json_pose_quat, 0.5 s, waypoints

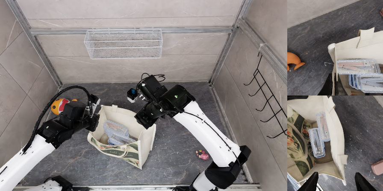R 239 -61 318, 33 36 -87, 79 -61 5, 63. L 290 164 240, 69 -26 -67, -42 -90 -8, 3. Camera -130 -61 886, 65 0 -76, 0 -100 -1
{"right": {"position": [0.239, -0.061, 0.318], "rotation": [0.089, -0.866, -0.433, -0.236], "gripper": 0.063}, "left": {"position": [0.290, 0.164, 0.240], "rotation": [0.052, 0.890, -0.212, 0.401], "gripper": 0.003}}

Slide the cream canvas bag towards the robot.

{"right": {"position": [0.227, -0.030, 0.313], "rotation": [0.106, -0.846, -0.480, -0.208], "gripper": 0.062}, "left": {"position": [0.297, 0.157, 0.248], "rotation": [0.053, 0.876, -0.192, 0.440], "gripper": 0.000}}
